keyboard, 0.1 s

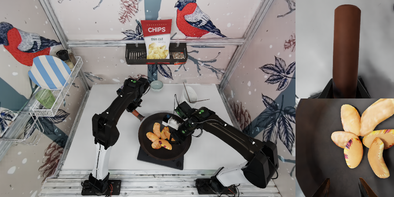R 127 716 315, -45 89 -8, 55 35 76, 44. L -115 701 510, -29 94 19, 59 2 80, 31. Camera 884, -1 77 64, 100 1 0

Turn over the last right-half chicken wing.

R> d6 r2 s3 i5 e1 l2 L> x7
